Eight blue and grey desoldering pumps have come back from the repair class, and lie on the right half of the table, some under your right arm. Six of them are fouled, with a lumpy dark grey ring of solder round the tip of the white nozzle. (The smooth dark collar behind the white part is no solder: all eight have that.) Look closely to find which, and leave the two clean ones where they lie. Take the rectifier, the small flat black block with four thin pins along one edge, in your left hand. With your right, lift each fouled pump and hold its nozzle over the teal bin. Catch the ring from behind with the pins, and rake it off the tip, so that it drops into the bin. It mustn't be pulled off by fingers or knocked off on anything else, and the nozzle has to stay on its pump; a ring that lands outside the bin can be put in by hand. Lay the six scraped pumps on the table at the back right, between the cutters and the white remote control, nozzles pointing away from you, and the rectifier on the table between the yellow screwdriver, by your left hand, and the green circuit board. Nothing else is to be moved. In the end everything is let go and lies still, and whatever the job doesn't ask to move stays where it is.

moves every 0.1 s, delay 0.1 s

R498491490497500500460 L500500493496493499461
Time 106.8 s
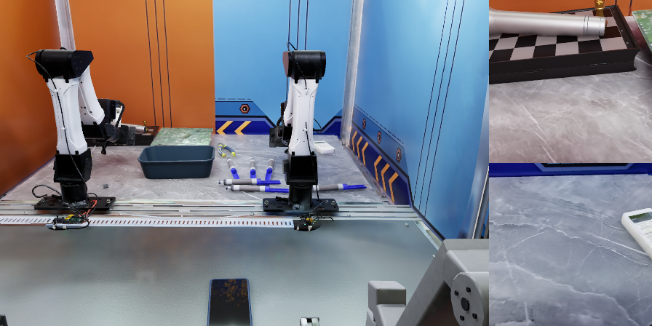C519 R541595593512538592599496488093 L385592594494535594600508503093

R497481480494499501460 L501500485492487498461
R495471473492499501469 L500498480489481497480
R494471468490498501489 L497495478488477497500
R493482467485498502494 L491498478487474496500
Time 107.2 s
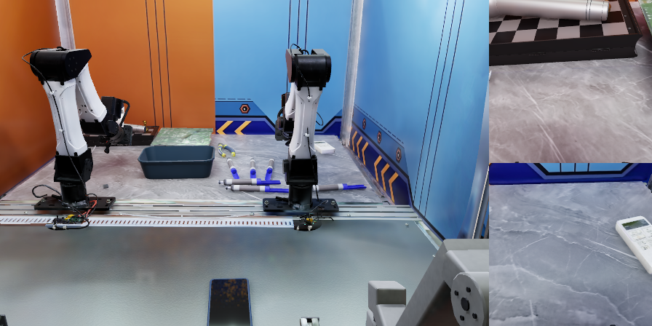C519 R541586588512538592599496489046 L388592589487542590599507511054

R493486466483498502500 L489502475485472495500
R492486465483498502500 L488504471484471495500
R492484464483498502500 L488503469484471494500
R493483464483498502500 L489501468485472494500
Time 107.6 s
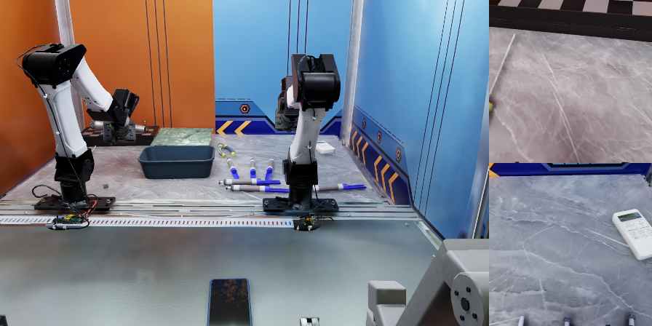C519 R539577579510547588599496491043 L389592584472555579595505531054

R493481463483499502500 L488500466486472494500
R493481462484499502500 L490500465486472493500
R493480461484499502500 L490501464486472493500
R494480461485499502500 L491503464486473492500
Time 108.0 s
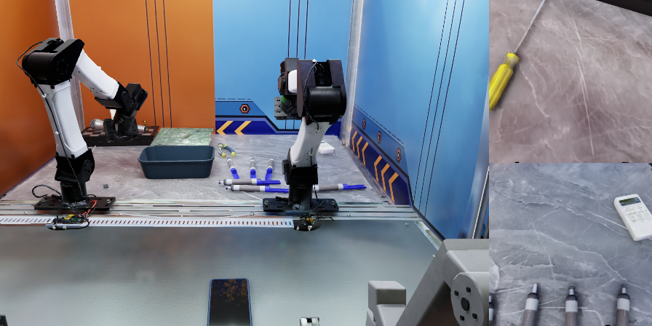C519 R537568570508557581600496493043 L389591578461567563586501552054

R494478461485499502500 L491504463485473492500
R495477460486499502500 L492503463486474492500
R495476460486499502500 L496503463486475490500
R495476459486499501500 L498503462487476488500
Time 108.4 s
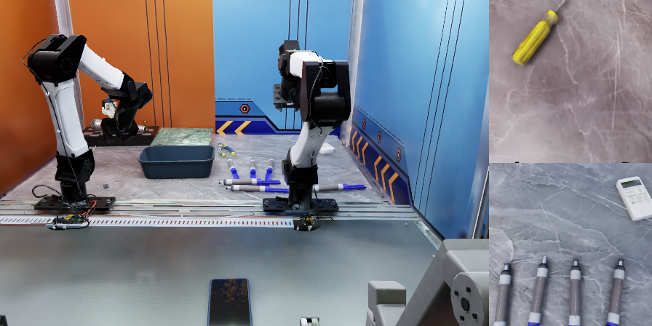C519 R535559560505566575600497496043 L388591570455577545571500571054

R495476459486499501500 L499502463487476487500
R496477459486500501500 L500501464488476487500
R498478459486501501500 L500501464488476486500
R499479459485501500500 L498502464488476486500
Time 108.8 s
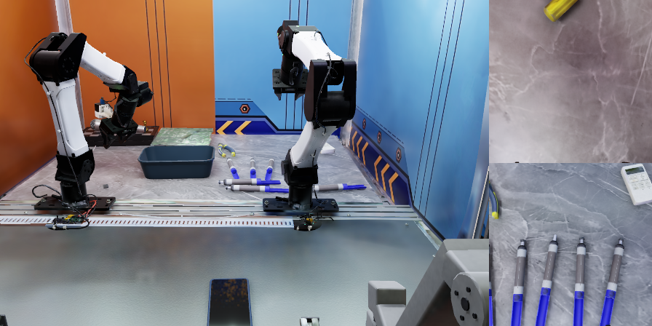C519 R533548550502573569600498499043 L390591563460587530555497584054

R499479459485501499500 L498502464488476485500
R500478459485501499500 L500500465490476485500
R501479459485501499500 L502499466492476484500
R504489468488503499500 L503497466493477483500
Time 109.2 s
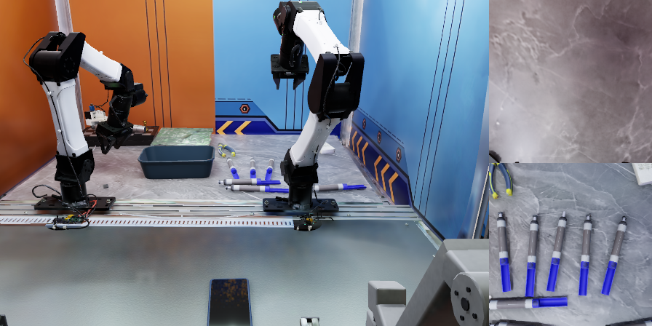C519 R530538541499580561600500502043 L390593555469594514534498594054

R506498477491503498500 L502498465494477483500
R507505485494503498500 L502503462493477483500
R505502491496503498500 L503506461493477483500
R504500495 L504507462493477482500
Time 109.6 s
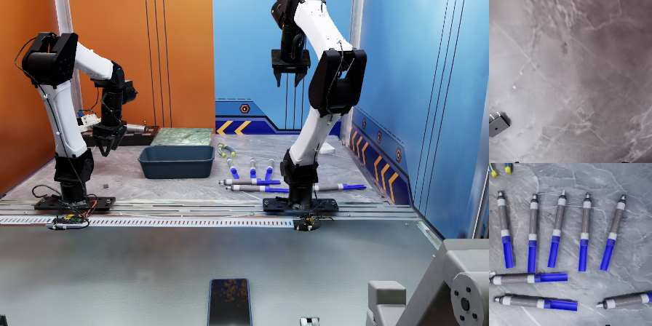C519 R531537535500584554600499502043 L391593549484598508513494599054

R503499497 L505507464495478482500
R503498498 L505508465496478482500
R502498499 L506509467497478482500
L507509471499479483500
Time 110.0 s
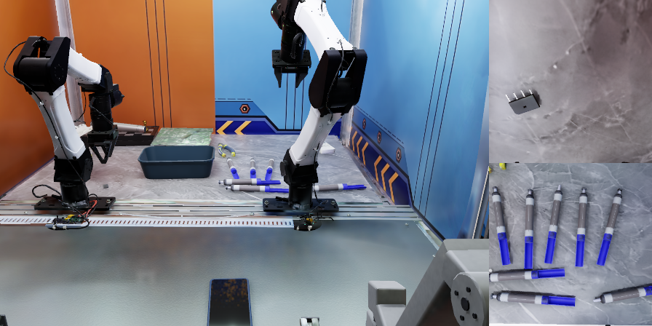C519 R532537534502585553600498500043 L391596540500600505490495599054

L507508476499482484500
L507506480499485486500
L506503485499489490500
L506503486499491492500
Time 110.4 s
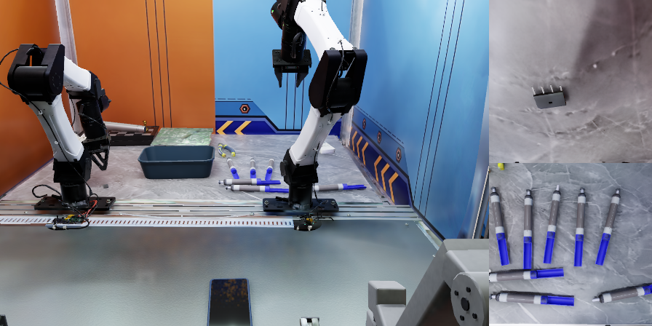C519 R532537534502585553600498499043 L392598534513599508473496596054

L505503486499492493500
L503504485498491492500
L503504484498491492500
L504504484498491492500
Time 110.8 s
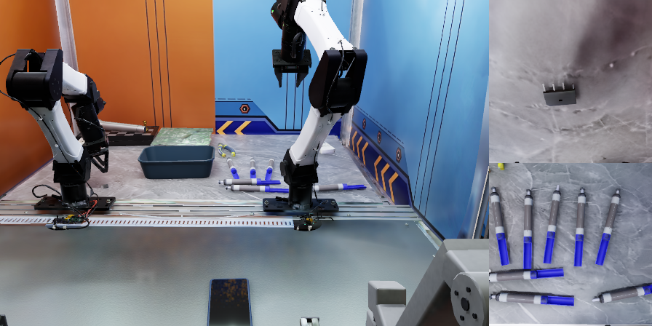C519 R532537534502585553600498499043 L393599532518598512465495594054

L505503486498493493500
L504501489497495495500
L503501491497496497500
L503501491496497498500
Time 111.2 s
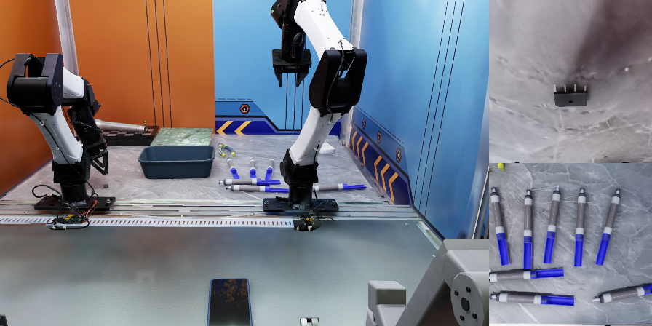C519 R532537534502585553600498499043 L393600530522596514460495592054

L502501491496497498500
L502501491496498498500
L502501492496499498500
L501501492497499499500
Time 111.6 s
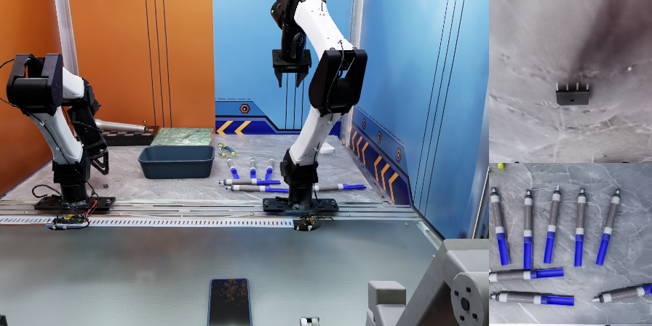C519 R532537534502585553600498499043 L394600530523596514459496591054

L501500494
L500500496
hold
hold
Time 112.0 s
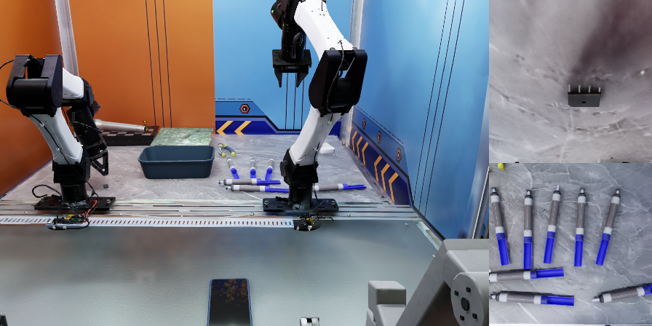C519 R532537534502585553600498499043 L394600528524596512458499591054

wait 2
L500503502
L499506502
L499508503
L499508505
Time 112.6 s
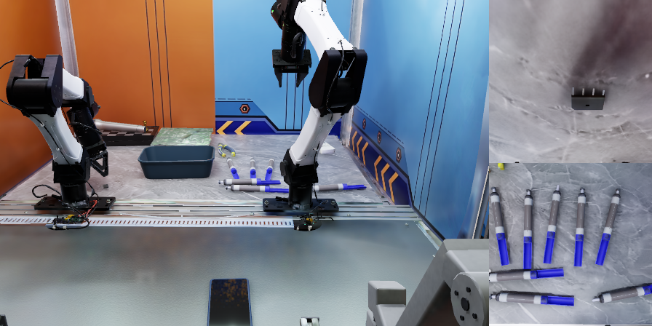C519 R532537534502585553600498499043 L394601528524596512458500591054

L499508507
L499507508
L499508508
L499508509
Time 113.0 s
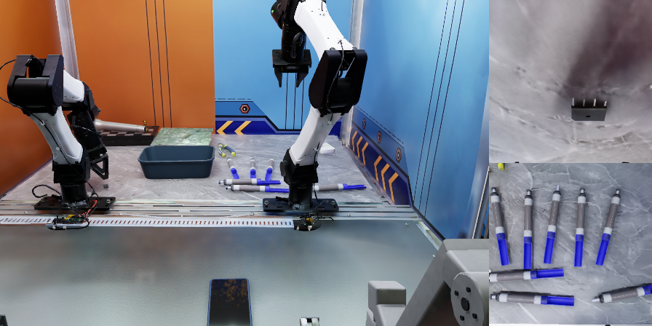C519 R532537534502585553600498499043 L394603528524597511458500591054

L499508508
L499508508
L499508508
L499508508
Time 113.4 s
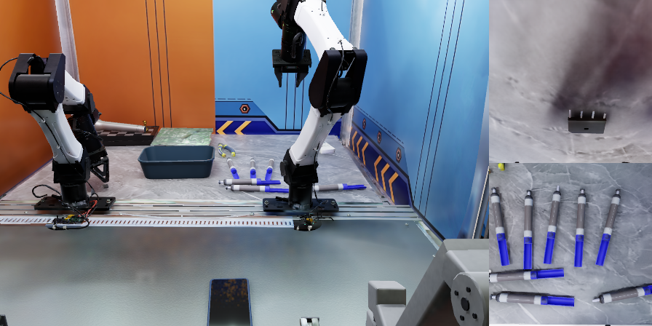C519 R532537534502585553600498499043 L394606528524597510458501591054

L499508508
L499508508
L499508507
L499508506
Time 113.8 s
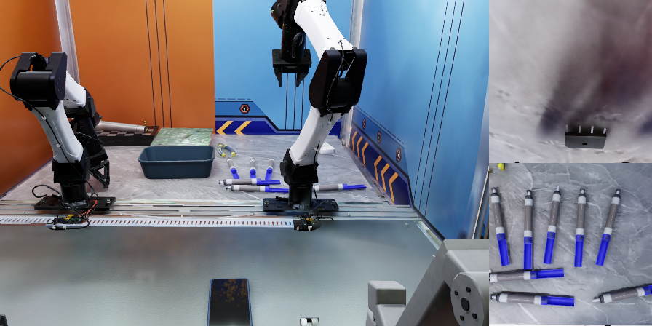C519 R532537534502585553600498499043 L394609529524597510457501590054

L499508506
L499507506
L499507506
L499508506
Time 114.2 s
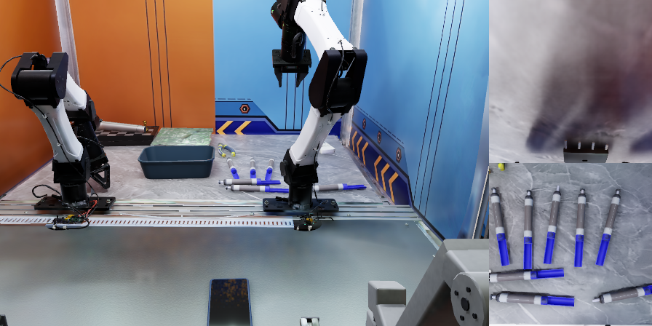C519 R532537534502585553600498499043 L394611529524597510457501590054

L499506505
L499506505
L499505505
L499506505
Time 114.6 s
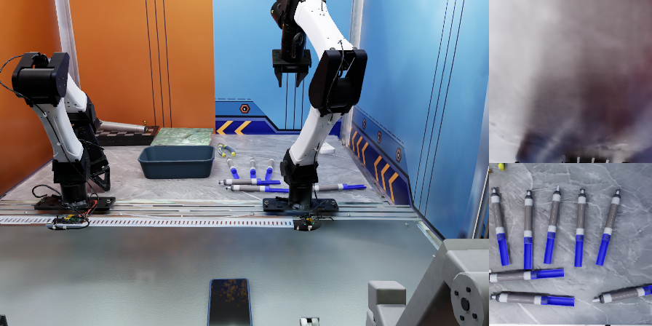C519 R532537534502585553600498499043 L394613529524597510457501590054

L500500500500500500500
L500500500
hold
hold
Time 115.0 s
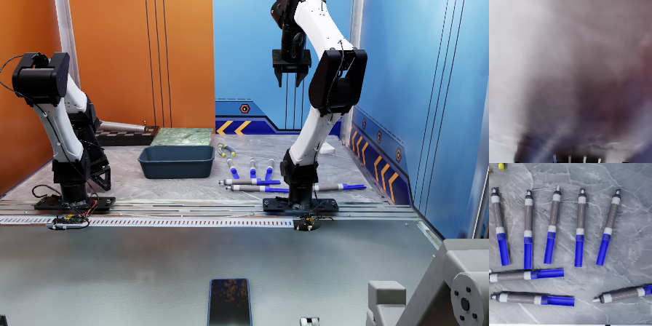C519 R532537534502585553600498499043 L394613530524596513457499590054

L499500500499501501490
L498500501499503501490
L498499501499503501482
L498499501500502501487
L498498502500502501493
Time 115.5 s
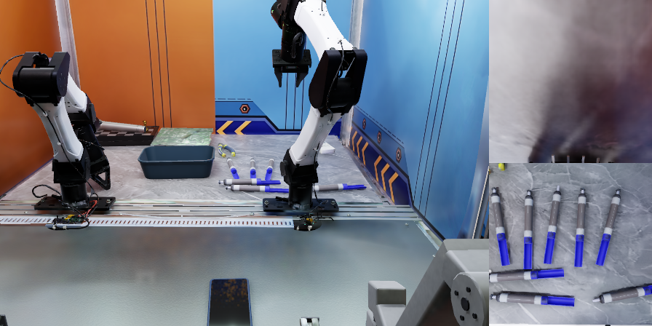C519 R532537534502585553600498499043 L394613530524596512457500590036

hold
hold
hold
L499499500500501501480
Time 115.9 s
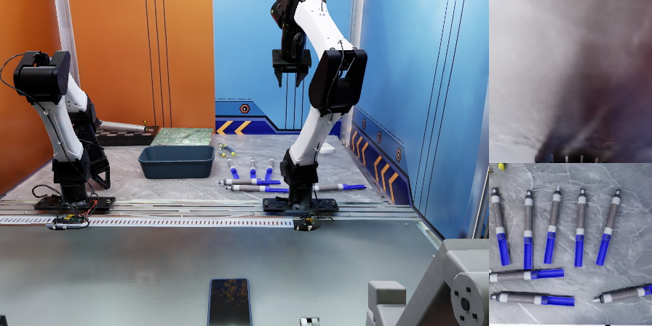C519 R532537534502585553600498499043 L393613530524596511458500591032

L499499500500500501480
L499499501501500501488
L499499501501500500489
L499499501501500500489
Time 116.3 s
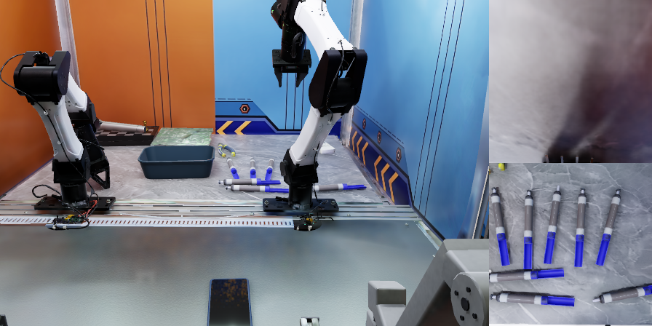C519 R532537534502585553600498499043 L393613530525596511459500591024

hold
hold
L500501502
L501502502
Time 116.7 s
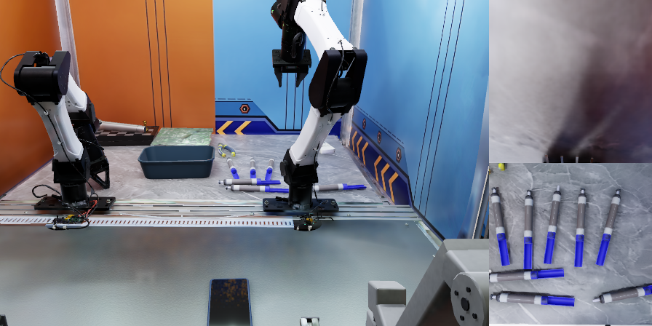C519 R532537534502585553600498499043 L393613530525596510459501591024

L501504503
L500500500500500500490
hold
hold
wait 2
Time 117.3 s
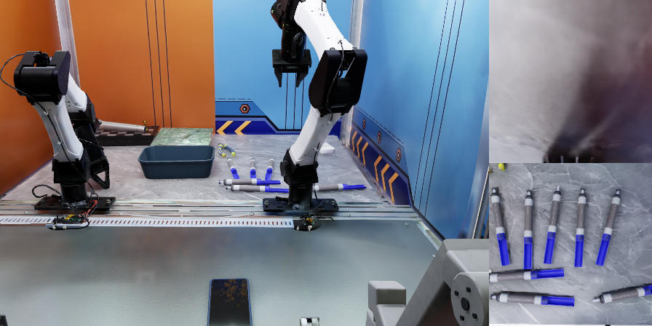C519 R532537534502585553600498499043 L393613530525596510459501591024

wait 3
L500499501501508500490
L500498501501516500490
L500497500501523500490
L500497501501527499490
L501498500501529499490
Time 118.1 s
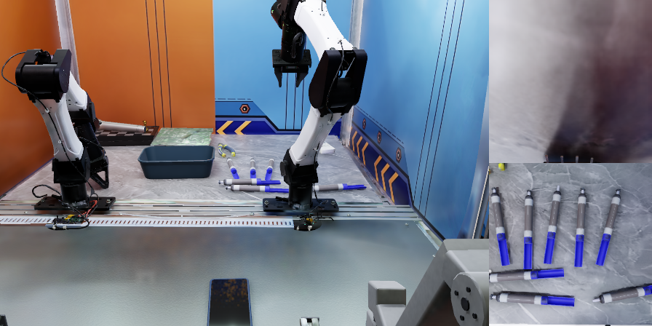C519 R532537534502585553600498499043 L393613530525597507472501596024

L501499499501530499490
L502500498501530499490
L502501498501530499490
L502502498501530499490
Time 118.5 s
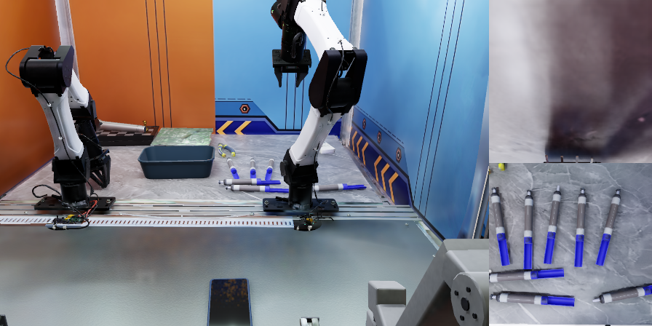C519 R532537534502585553600498499043 L392612530526596501496500600024

L501502498501531499490
L501502499501523499517
L502501499501515500517
L501501498500508500513
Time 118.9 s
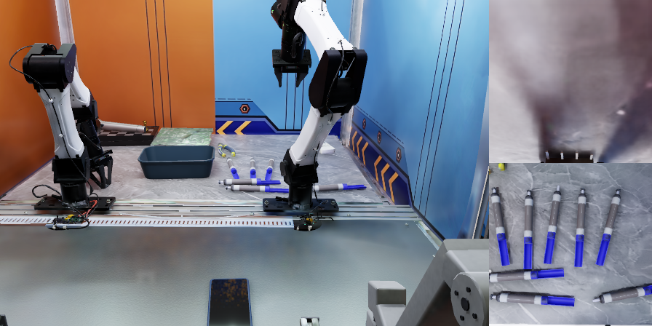C519 R532537534502585553600498499043 L392613530528596495523499597033

L501500498500505500500
L501500499499503500500
hold
L500499500502501507510
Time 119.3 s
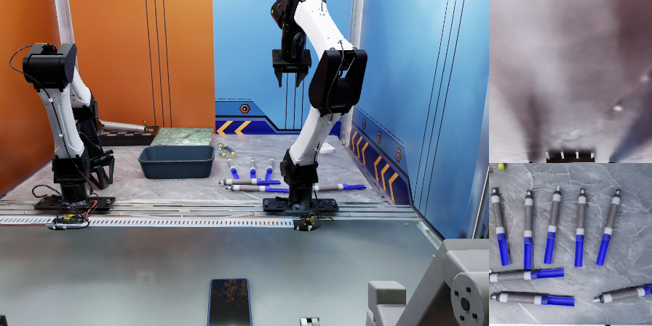C519 R532537534502585553600498499043 L392613530528596494528498596039

L500497500504501514510
L499495500506499519506
L496495500507496521500
L492497498506493522500
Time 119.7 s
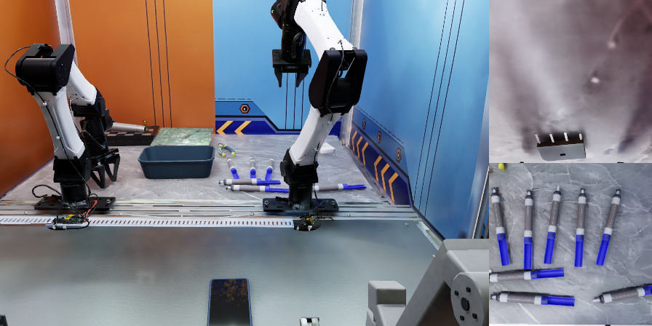C519 R532537534502585553600498499043 L394611530516599497535497594049

L491497497506492523500
L490497497507492523500
L489496498508492524500
L489495500509491524500
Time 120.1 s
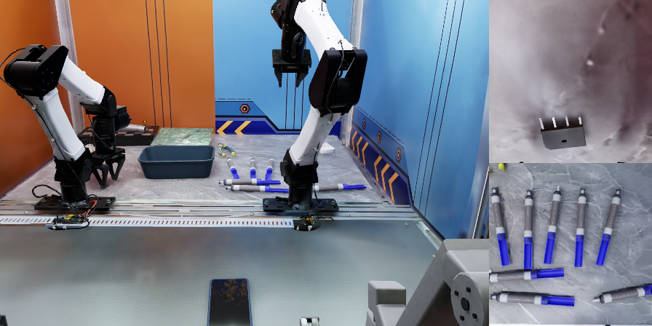C519 R532537534502585553600498499043 L395610530495600503537499593049

L488494501510491524500
L489495503508491518500
L490495504506492511500
L491496504505493506500
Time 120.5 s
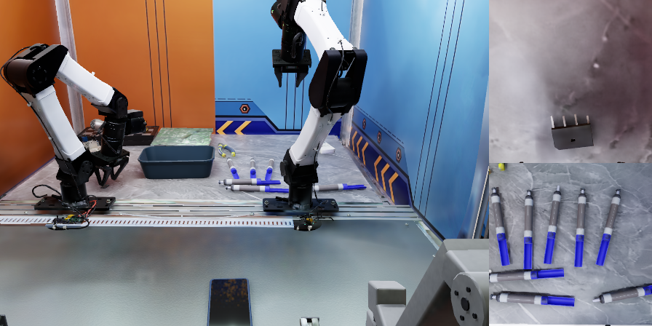C519 R532537534502585553600498499043 L394609529476597509536500593049

L493497503503495504500
L495498502502496503500
L496498502502496502500
L497499501502497501500
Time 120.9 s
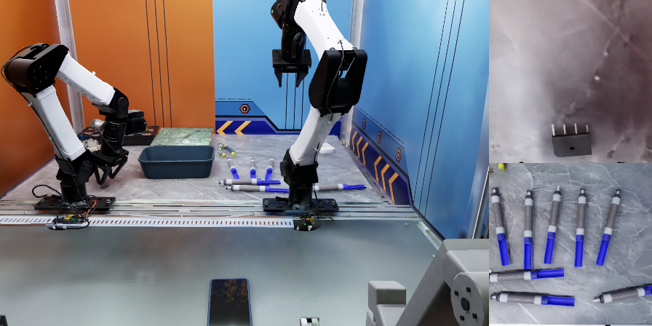C519 R532537534502585553600498499043 L393608529472595511532499595049

L498500501
hold
hold
hold
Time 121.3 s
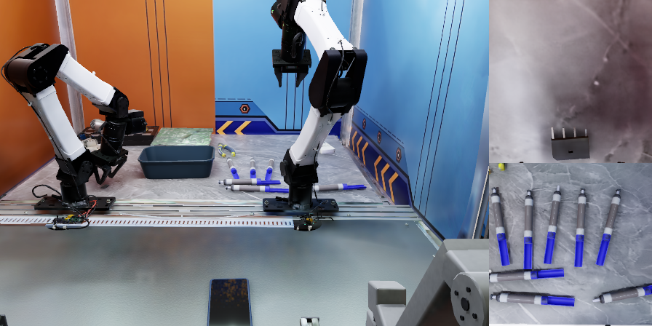C519 R532537534502585553600498499043 L392608530471595511531498595049

hold
L498503500500497500500
L497506500500493500500
L497506500500493500500
L498509500500495500500
L499510500500497500500
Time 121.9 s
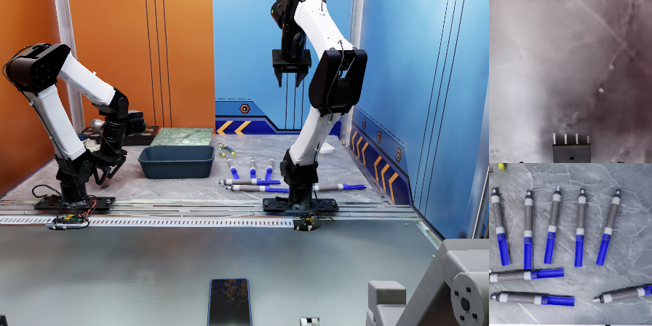C519 R532537534502585553600498499043 L392609530470595510526498597049

L500510499
L499511498
L500511498
L500512498
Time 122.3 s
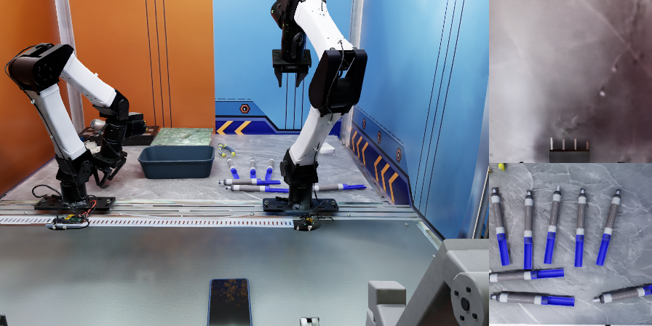C519 R532537534502585553600498499043 L392610530470595509524498597049

L500512498
L500511498
L500511498
L500510498
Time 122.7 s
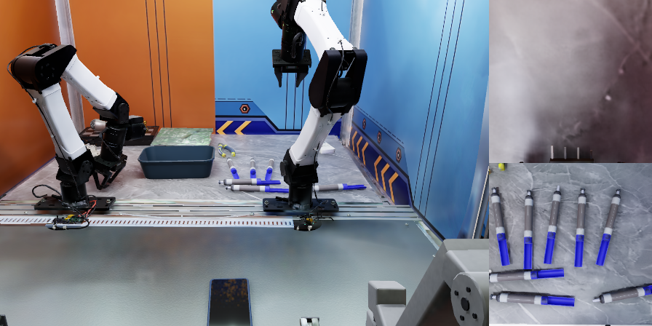C519 R532537534502585553600498499043 L391613530470595509523498597049

L500510498
L500509498
L500510497
L500500500500500500500
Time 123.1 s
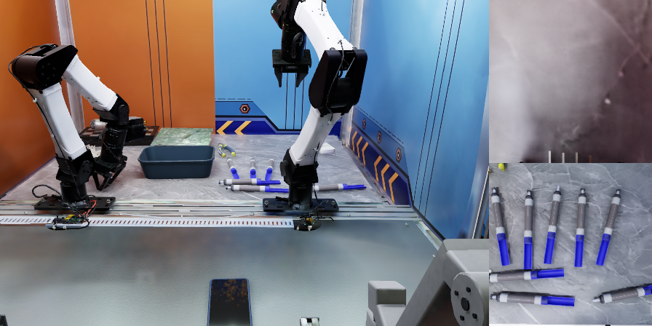C519 R532537534502585553600498499043 L391613530469595510523497597049

hold
L500499500
hold
L502499499499500499494
L504501498498500498494
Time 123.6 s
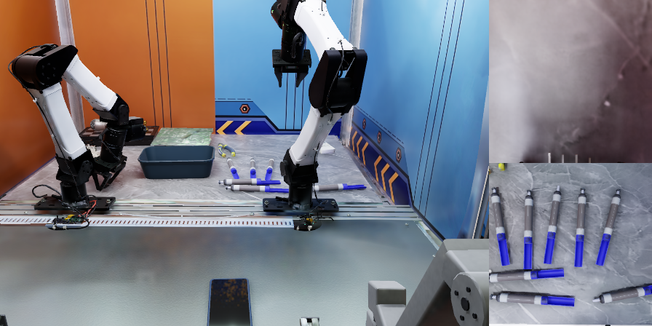C519 R532537534502585553600498499043 L391613530469594510523497597048

L504503498498501498491
L504502498498501498494
L504502498
L504502498
